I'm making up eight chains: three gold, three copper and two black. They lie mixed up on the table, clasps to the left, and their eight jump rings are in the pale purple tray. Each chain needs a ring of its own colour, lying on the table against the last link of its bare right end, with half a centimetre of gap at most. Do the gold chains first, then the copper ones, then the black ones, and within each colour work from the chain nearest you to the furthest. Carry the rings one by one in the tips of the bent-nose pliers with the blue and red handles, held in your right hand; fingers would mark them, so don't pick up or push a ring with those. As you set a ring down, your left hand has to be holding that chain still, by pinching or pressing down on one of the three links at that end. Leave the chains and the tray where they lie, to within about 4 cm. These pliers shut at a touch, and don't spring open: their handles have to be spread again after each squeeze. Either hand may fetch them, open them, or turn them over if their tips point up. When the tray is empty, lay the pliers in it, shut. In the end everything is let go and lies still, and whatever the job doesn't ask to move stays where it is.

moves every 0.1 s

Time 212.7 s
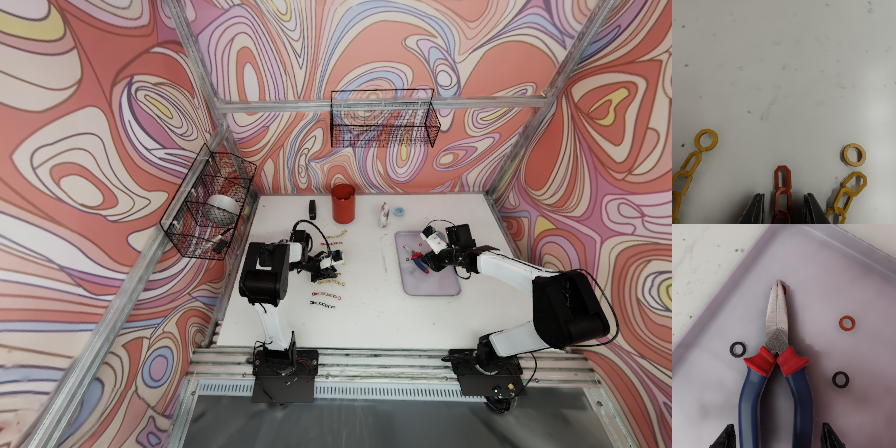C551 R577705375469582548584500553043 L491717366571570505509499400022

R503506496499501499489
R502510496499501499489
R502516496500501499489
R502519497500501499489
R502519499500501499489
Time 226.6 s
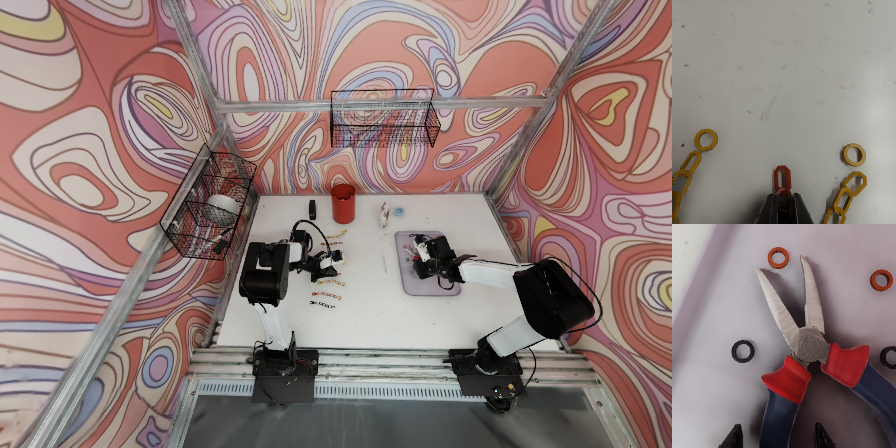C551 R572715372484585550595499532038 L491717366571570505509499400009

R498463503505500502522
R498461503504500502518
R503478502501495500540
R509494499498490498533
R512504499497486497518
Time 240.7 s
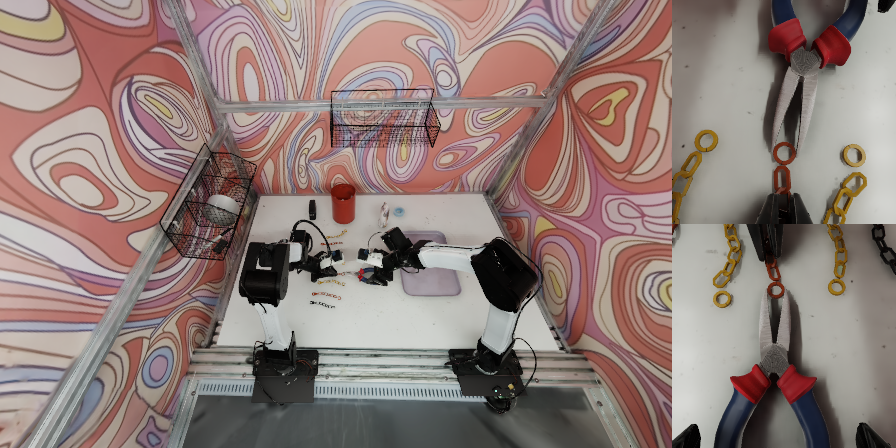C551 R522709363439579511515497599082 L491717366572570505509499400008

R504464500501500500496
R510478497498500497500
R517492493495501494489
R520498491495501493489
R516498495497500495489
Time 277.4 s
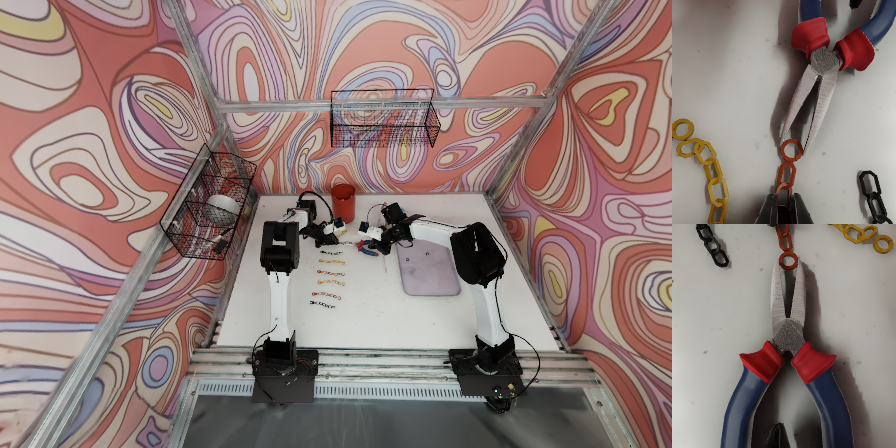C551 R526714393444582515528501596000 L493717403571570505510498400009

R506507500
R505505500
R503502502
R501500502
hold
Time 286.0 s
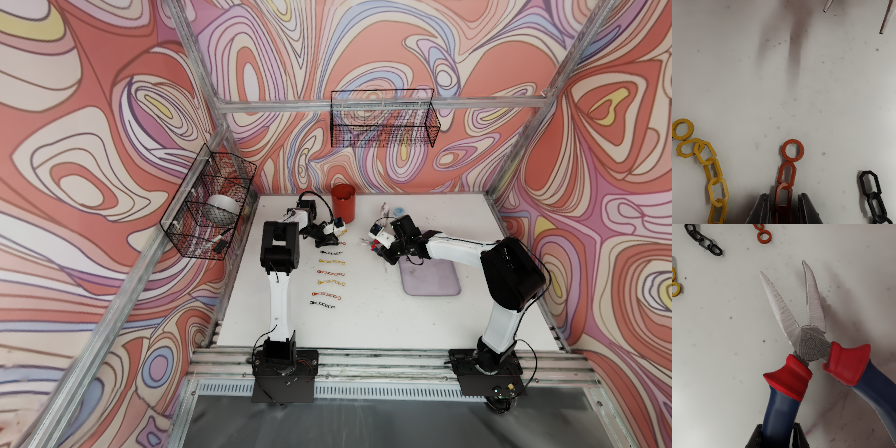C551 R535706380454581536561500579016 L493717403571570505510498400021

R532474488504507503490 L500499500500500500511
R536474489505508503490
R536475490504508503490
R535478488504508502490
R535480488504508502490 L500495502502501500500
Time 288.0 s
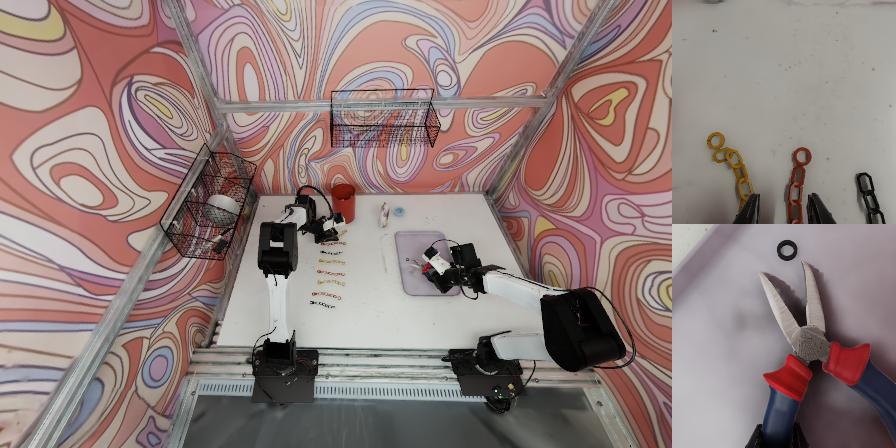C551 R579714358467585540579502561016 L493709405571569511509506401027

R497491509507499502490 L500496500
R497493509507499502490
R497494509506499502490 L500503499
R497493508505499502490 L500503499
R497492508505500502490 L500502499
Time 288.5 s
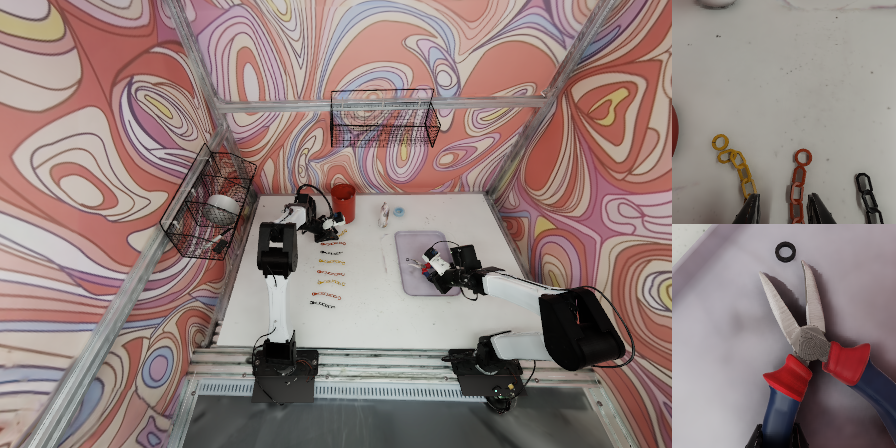C551 R579715358466584542579501561016 L493708405571569511509506401027

R498492507504500502490
R498492507504500502490
R498491507504500502490
R497492507504499501490
R497492506504499501490
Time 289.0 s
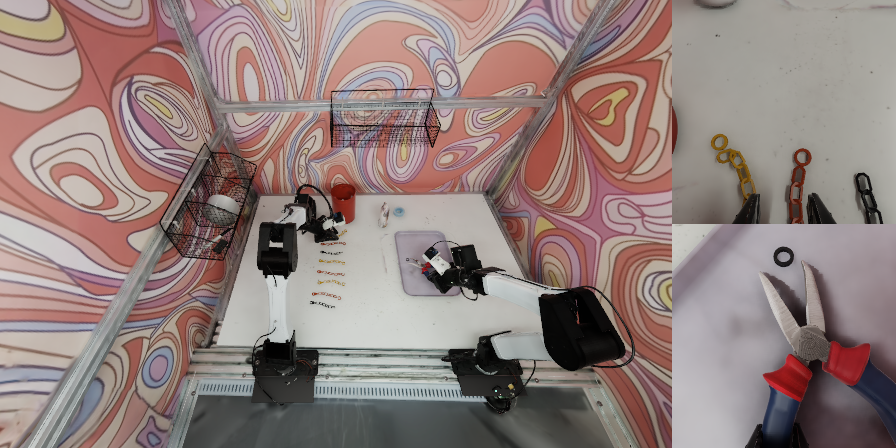C551 R579714359466584543579501561016 L493708405571569511509506401027

R498493505503500501490
R498494504
R499495503
R499495503
R499496502
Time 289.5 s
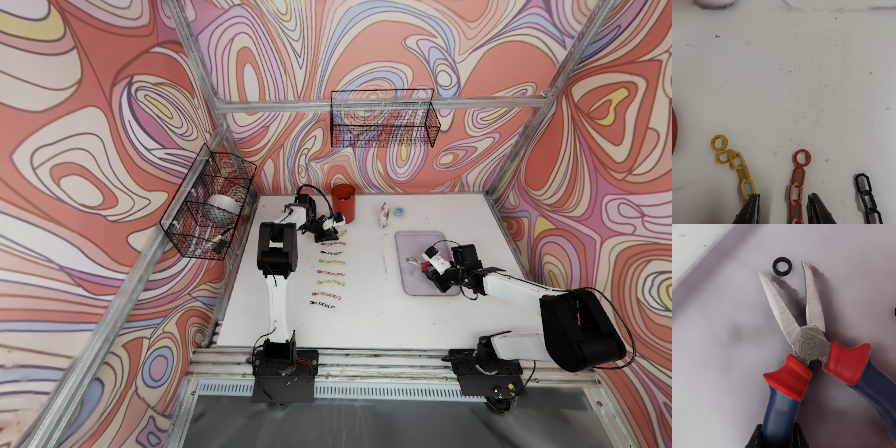C551 R579713360465583544579500562016 L493708405572569511509506401027

R499497502
R500498502
R500499502
hold
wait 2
R500502500501500500504 L500498496
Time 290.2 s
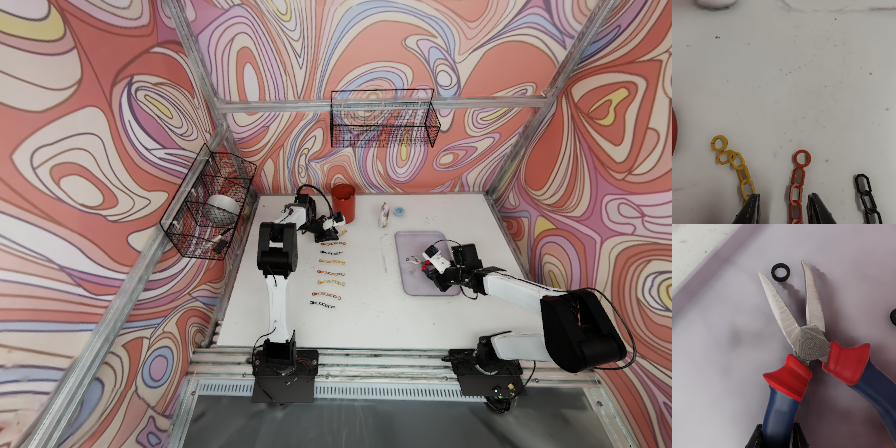C551 R578713360465582545579500562016 L493708405572569511509506401027

R500505500502500501500 L499494491499501501500
R500507500 L497493479499502501500
R501511497 L496488471500504501500
R501513494 L494486462501505500500
R501514493 L494483460503505500500
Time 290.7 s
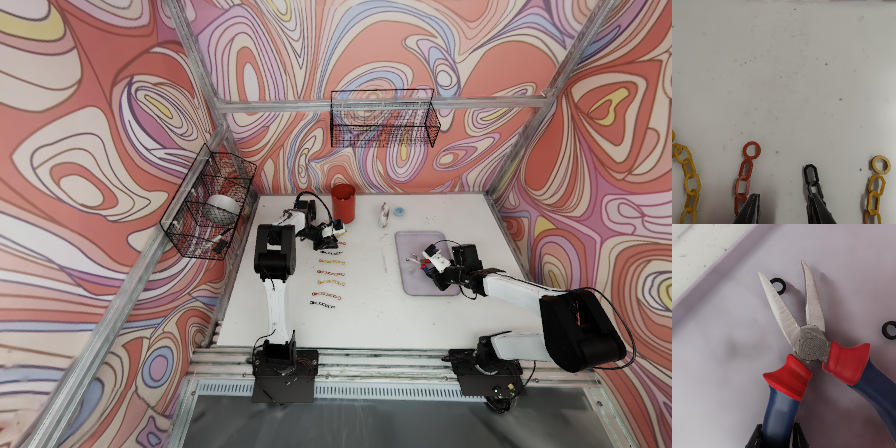C551 R578712362464580549579498562016 L492710394571570505506501400027

R501513493 L494485464503505500500
R501512493497500500500 L493487465503505500500
R502512492497500500500 L492489465503505500500
R502512492496500500500 L492491463502504500500
R502512491496500500500 L492490461502505500500
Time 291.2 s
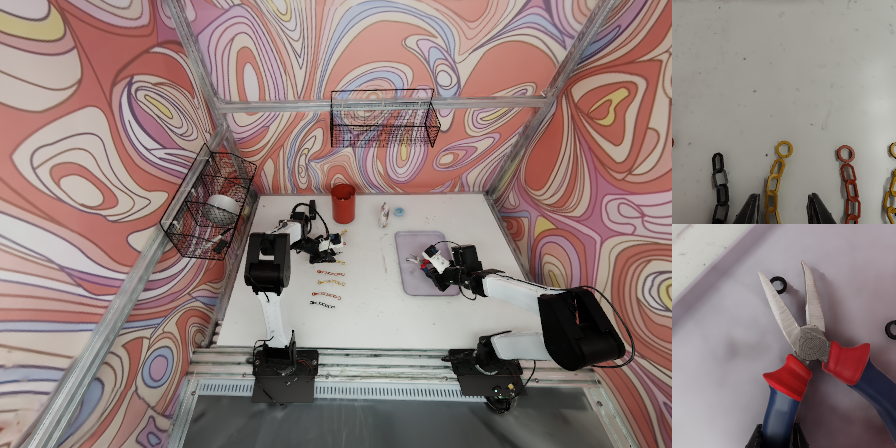C551 R578713362463580548579499562016 L490709377571570500500501400027

R502510493497500499500 L492490461502505500500
R501506495 L492491462502505500500
R501503499 L492491460501505500500
R500500500 L492492458500505500500
L492493458500505500500
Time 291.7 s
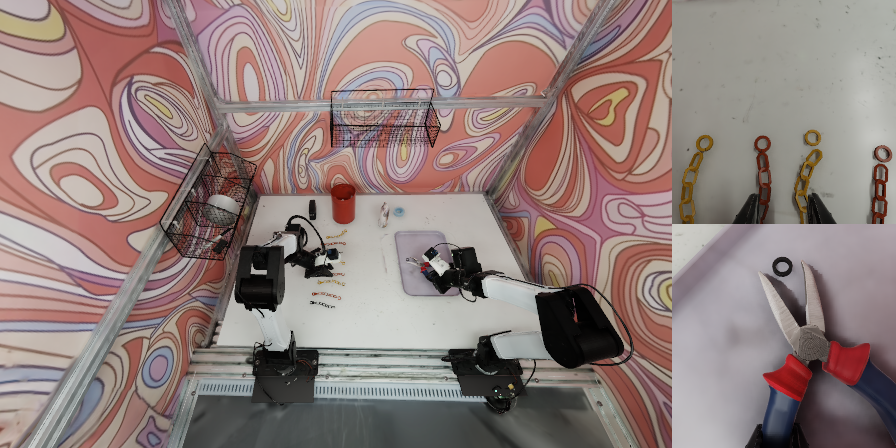C551 R578715360464581546579500562016 L488707361571570496494501400027

L492494457499505500500
R500500500 L492495456499505500500
L493495457499505500500
R501500500500500500520 L495495470499504500500
R501500500500500500520 L497495485
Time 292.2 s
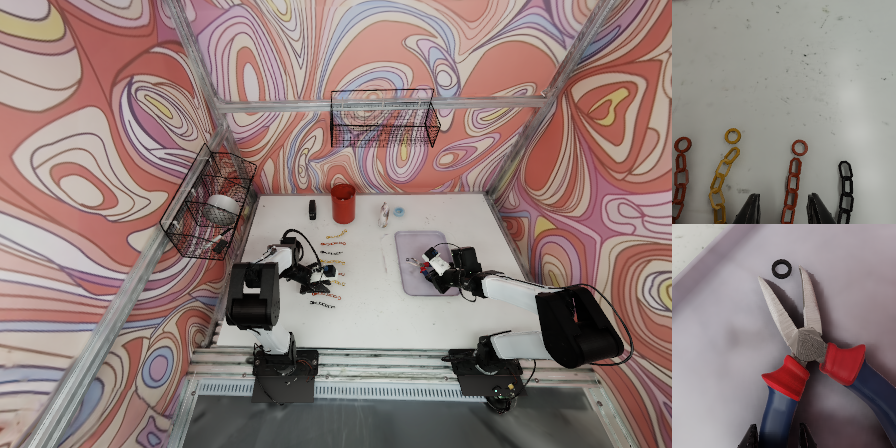C551 R578715361464580547579499562028 L486707347571570492488501401027

R501501499499500500513 L497496494
R501502497 L497497496
R501502497 L498497496
R501502497 L498497496
R500489499501500500507 L496502483
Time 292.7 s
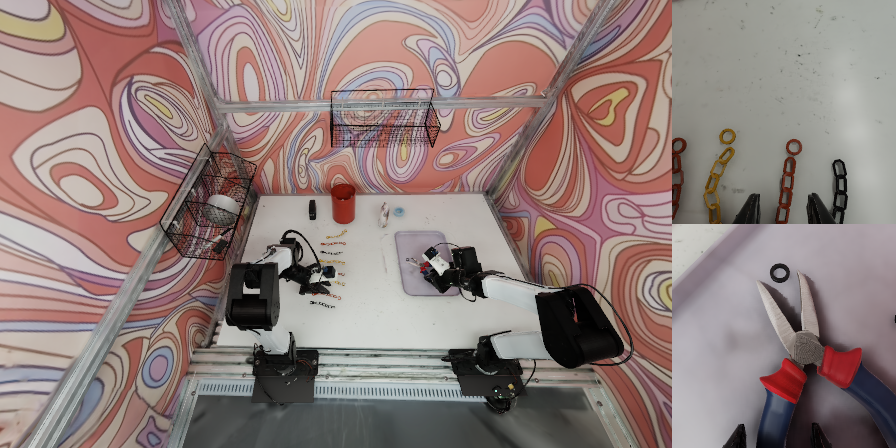C551 R578715361464580547579499562036 L486707346571570491487500401027

R500475501503500501507 L494506470499502501500
R499466502504500501522 L495513466499503501500
R499463504503500501519 L496516473499504501500
R502477504499495499540 L497516486
R505492504495490498533 L497515495
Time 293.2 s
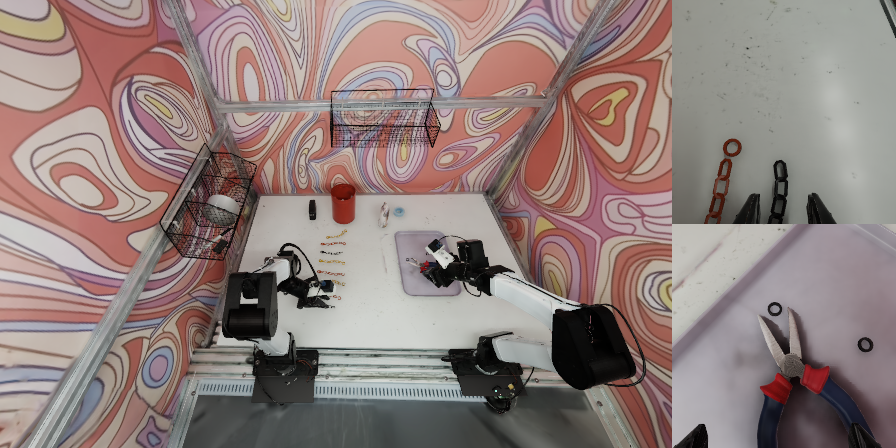C551 R579704363462577551578497562082 L484710334571569487485498401027

R506501504494486497517 L497511500503501501500
R504504503494484497500 L497509501
R501502502495482498500 L498507502
R501500503496481499500 L498505502
R501500503497481499500 L499505501
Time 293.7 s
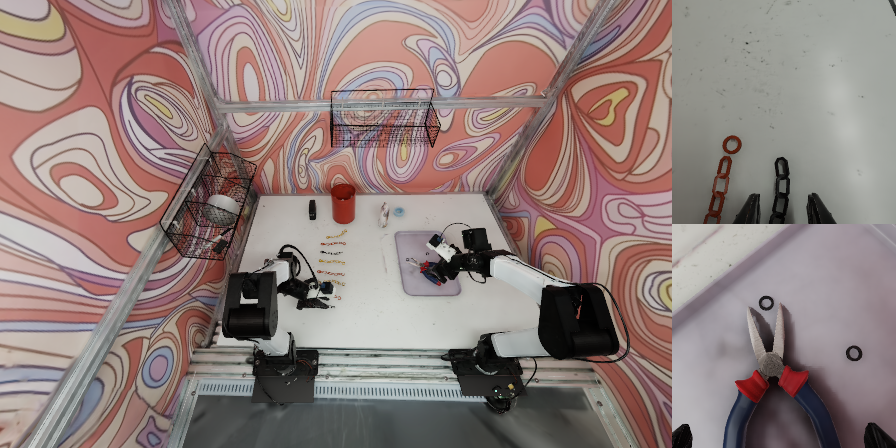C551 R582704367458581540567498574091 L484712335571569489484500401027

R500501502497482499500 L499505500
R497503497497488500500 L499504500
R496504494497493501500 L499503499
R496509492498497501500 L499502499
R496514494498498501500 L499502499
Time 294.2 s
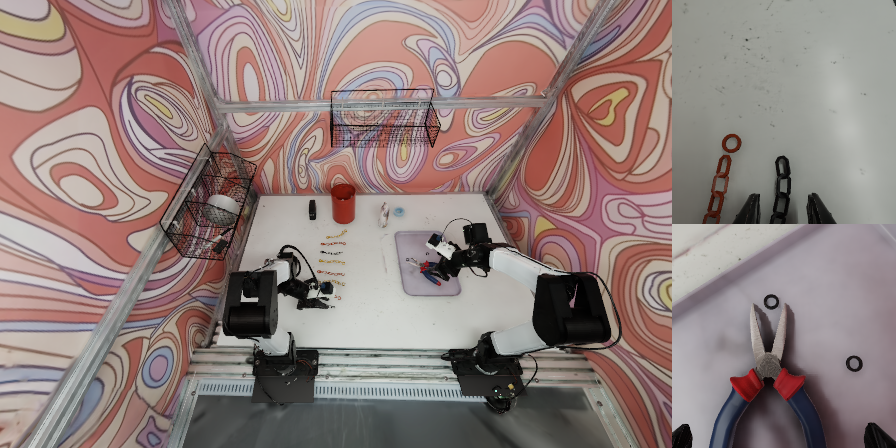C551 R582705368455582535559498581091 L484713335571569489484500401027

R497520494498498501500
R497520496
R497518498
R497515499
R497513500
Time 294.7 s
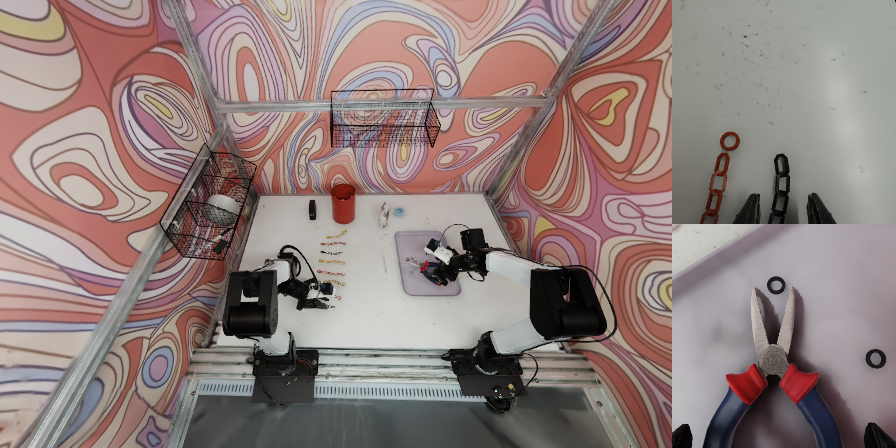C551 R582711367455583534559499581091 L484713335571570489484500401027

R497510499
R497510498
R497510498
R498513496
R498511496
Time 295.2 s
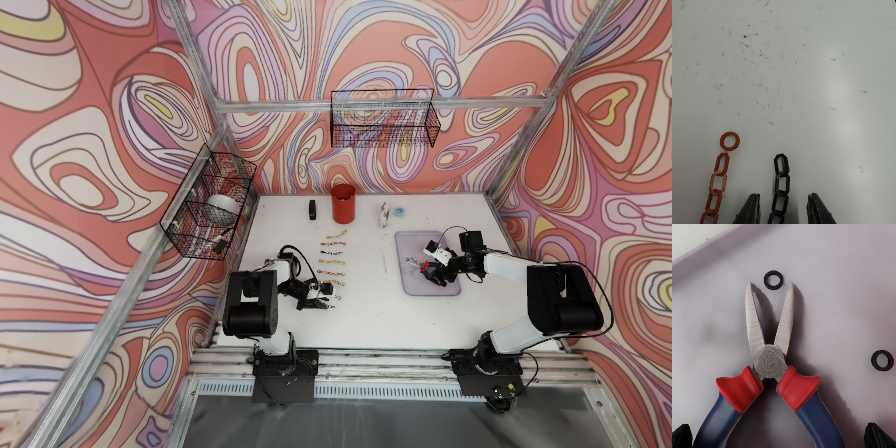C551 R582714367455582534559499581091 L484713335571570489484500401027

R498508496
R498504498
R498504497
R498504496
R498504496
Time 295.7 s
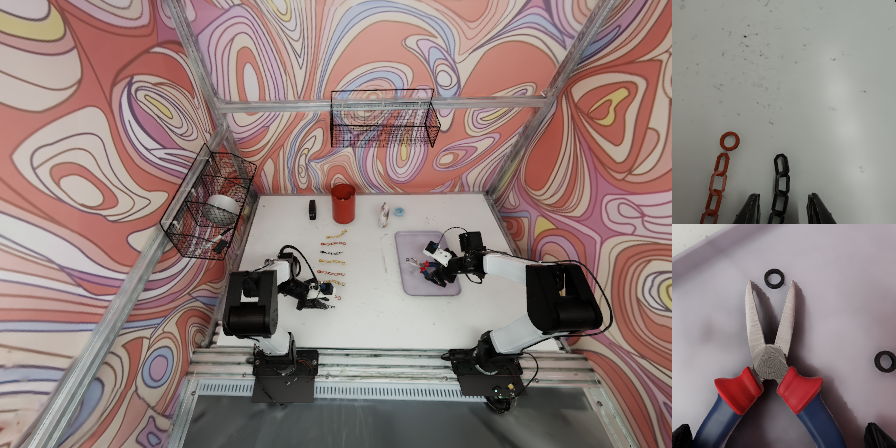C551 R582715367454582534558499581091 L484713335571570489484500401027

R498504496
R499503497
R499502498
hold
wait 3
R500497500500500500494 L504502500
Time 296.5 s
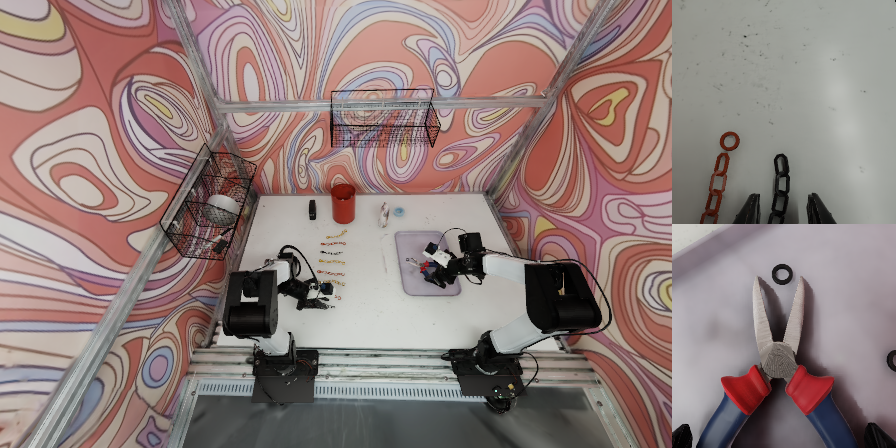C551 R582715366454582533558500582090 L484713335571570489484500401027

R499493499500500500494 L507505500
R499493499500500500489 L507507500
R499493499500500500489 L506508501
R500493500500501500491 L504506503
R500493501 L503503504
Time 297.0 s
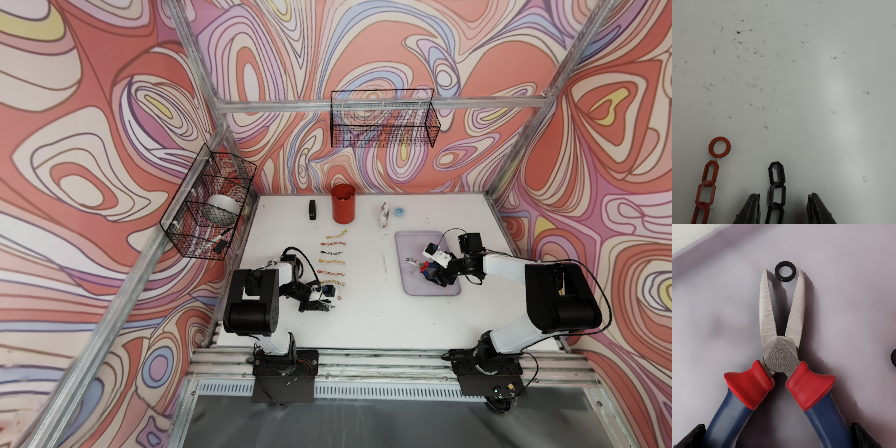C551 R582715366454583532558501582074 L485716334570570488484499401027

R500493502 L502501504
R500494503 L502500503
R500496503 L502500502
R501498503 L502499502
R501499502 L502499501
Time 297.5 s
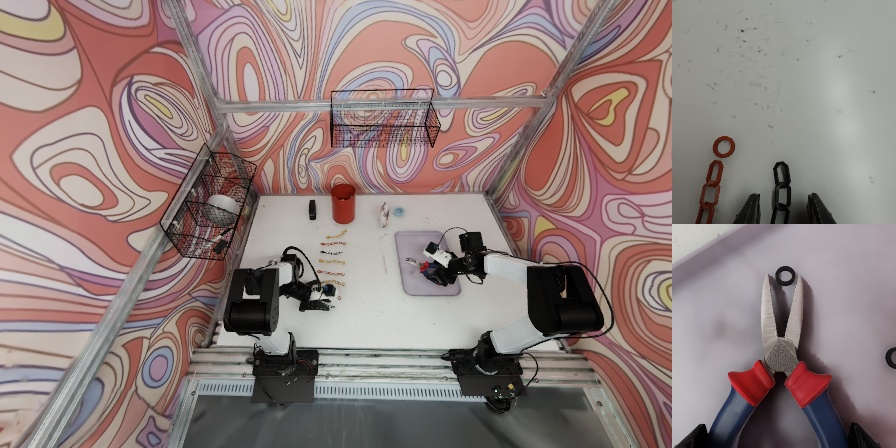C551 R582714366453582532558501581074 L485716335570570489484500401027

R501499502 L502499501
R500499502501500500494
R500500502501500500494
R500500501501500500489 L501500500
R500500501501500500489 L500502500
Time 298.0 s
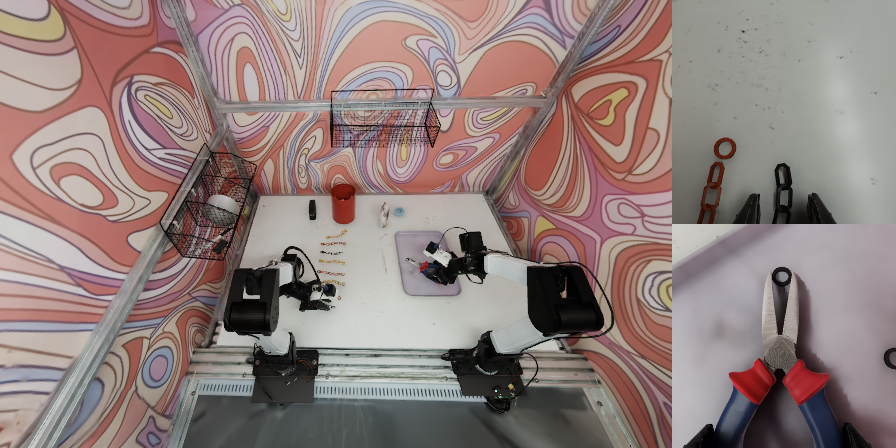C551 R582714366453582532558501581067 L485716335570570489485500401027

R500500501501500500489 L500503500
R500500501501500500494 L500503499
R500496501501500500494 L500502499
R500492501500500500494 L501502499
R500488501500500500504
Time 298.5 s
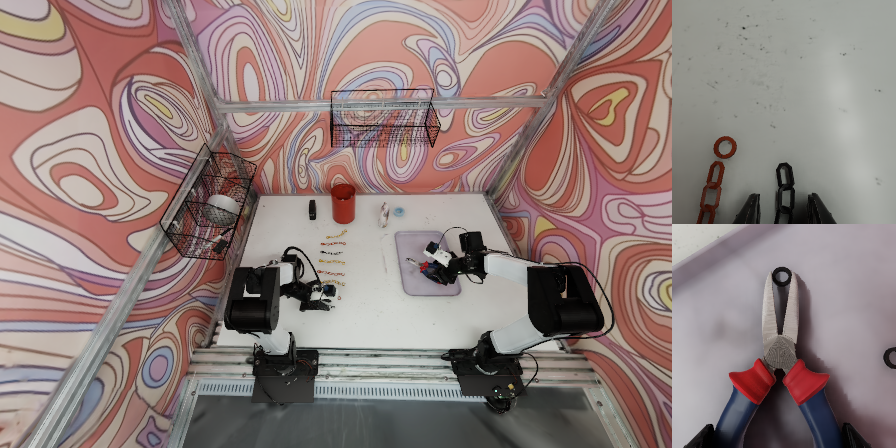C551 R582713366454582532558501581066 L485717335570570489485500401027

R500486501
R500486502
R500487500 L500501499
R500489499
R500488499
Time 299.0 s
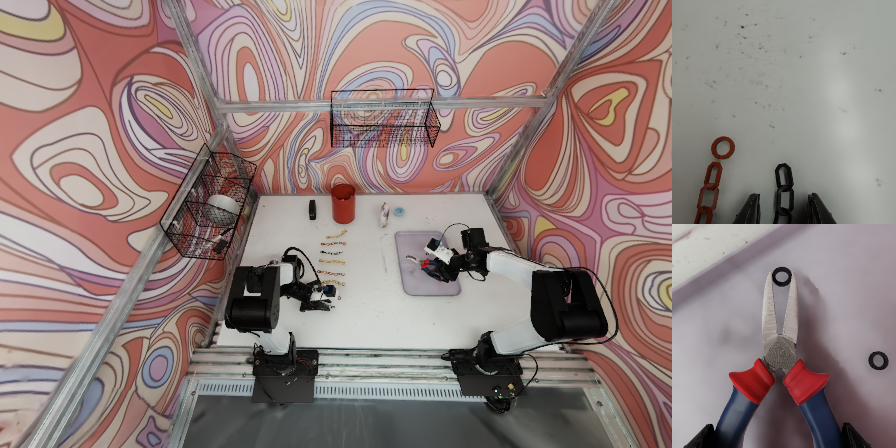C551 R582709366453582533558501581066 L486717335570570489485500401027

R500490500
R501493501
R501495500
R500497500
R500496501
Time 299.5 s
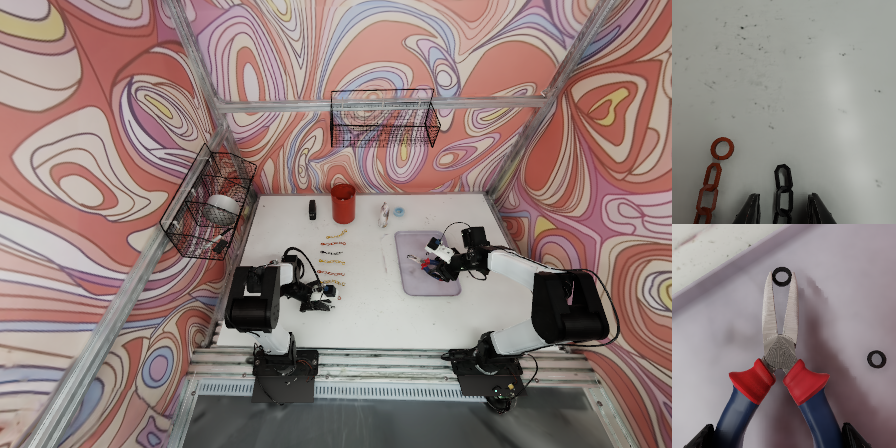C551 R582708366454583532558501581066 L486717335571570489485499401027

R500496501
R500496502
R499497501
hold
hold
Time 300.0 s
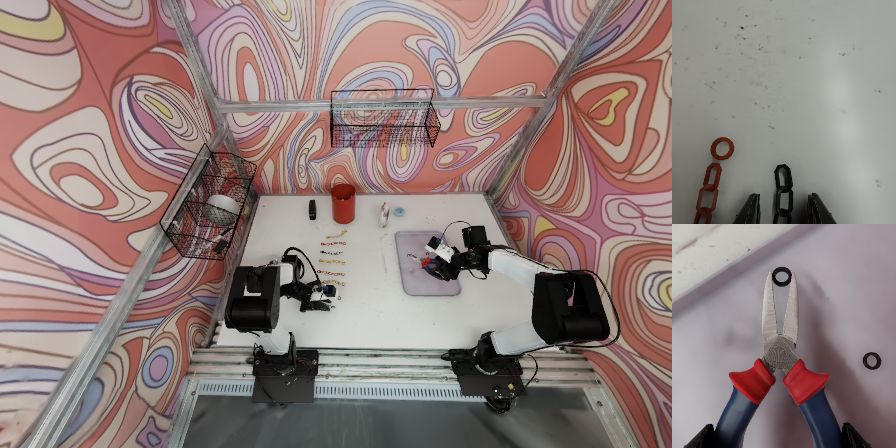C551 R582707366453582532558501581066 L486717335571570489485500401027

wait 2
R498495499 L500500500500500501494
R496489498501499500500 L500500500500500501494
R487483493501497500500
R478481487500496500500
R467486480499494500500
